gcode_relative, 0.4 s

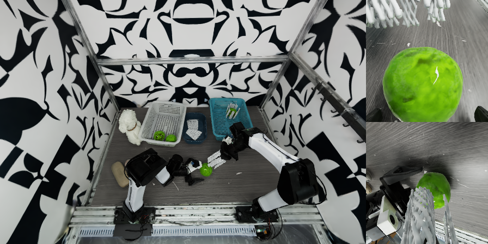R 248 -131 133, -8 58 -81, -31 -79 -53, 0. L 215 -37 22, 11 -92 -37, -99 -12 1, 90. Camera -127 63 907, 63 0 -78, -1 -100 0

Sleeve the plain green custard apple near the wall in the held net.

T1 G91 G1 X-0.4 Y-0.5 Z-0.5 A0.0 B0.2 C0.0 S0.0
T2 G91 G1 X1.9 Y-10.7 Z-3.8 A-0.3 B-0.1 C0.2 S91.7
